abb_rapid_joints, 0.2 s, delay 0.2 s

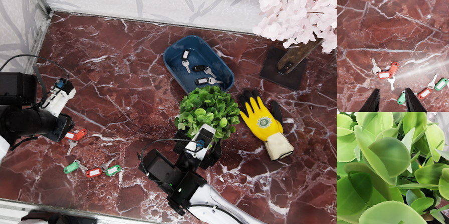R joints 61 107 59 -17 74 64, 316 -71 130, 89 -37 -25, -38 -92 -2, 74. L joints 9 80 60 -56 7 24, 286 324 129, 26 -8 -96, -29 -96 0, 34. Camera 158 15 766, 30 4 -95, 14 -99 1
T_ROB_R: MoveAbsJ [61.4,107.2,59.5,-16.6,73.8,64.3], vmax, fine, tool0;
T_ROB_R: g_MoveTo 73.8;
T_ROB_L: MoveAbsJ [9.1,80.1,60.4,-55.8,6.8,24.2], vmax, fine, tool0;
T_ROB_L: g_MoveTo 33.9;

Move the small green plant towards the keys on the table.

T_ROB_R: MoveAbsJ [67.1,116.6,67.5,-18.1,75.2,64.7], vmax, fine, tool0;
T_ROB_R: g_MoveTo 33.0;
T_ROB_L: g_MoveTo 34.1;
